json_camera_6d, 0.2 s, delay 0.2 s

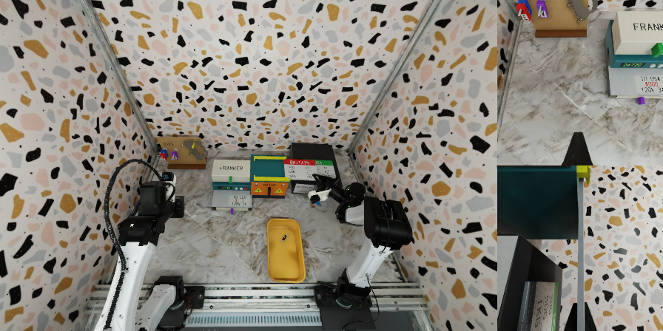R 302 50 934, -65 -59 48, 2 -64 -77, 4. L -260 127 737, -2 -10 99, 100 0 2, 0. Camera 905, 2 -63 -78
{"right": {"position": [0.302, 0.050, 0.934], "rotation": [-0.759, 0.492, -0.428, 0.018, -0.640, -0.768], "gripper": 0.004}, "left": {"position": [-0.260, 0.127, 0.737], "rotation": [0.004, -0.994, -0.105, 1.000, 0.003, 0.018], "gripper": 0.000}}

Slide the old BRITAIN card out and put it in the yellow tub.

{"right": {"position": [0.322, 0.048, 0.936], "rotation": [-0.751, 0.500, -0.431, 0.017, -0.638, -0.770], "gripper": 0.000}, "left": {"position": [-0.260, 0.127, 0.737], "rotation": [0.004, -0.994, -0.105, 1.000, 0.003, 0.018], "gripper": 0.000}}
